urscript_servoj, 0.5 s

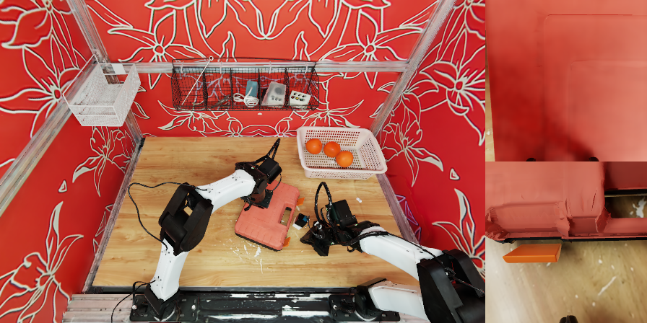R joints 19 72 25 -19 -28 -41, 203 -151 41, 20 57 -80, 92 -39 -6, 0. L joints -43 119 93 -49 -6 -19, 342 8 71, 25 -9 -96, -38 -92 -2, 29. Camera -131 63 876, 64 0 -77, 0 -100 0
servoj([0.3273, 1.2605, 0.4366, -0.3389, -0.4950, -0.7225]) # right
rq_move(255) # right
servoj([-0.7586, 2.0783, 1.6152, -0.8586, -0.1079, -0.3302]) # left
rq_move(176) # left

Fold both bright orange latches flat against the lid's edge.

servoj([0.4597, 1.1162, 0.3524, -0.2681, -0.4058, -0.5576]) # right
servoj([-0.7635, 2.0928, 1.5999, -0.8539, -0.0892, -0.3400]) # left
rq_move(177) # left
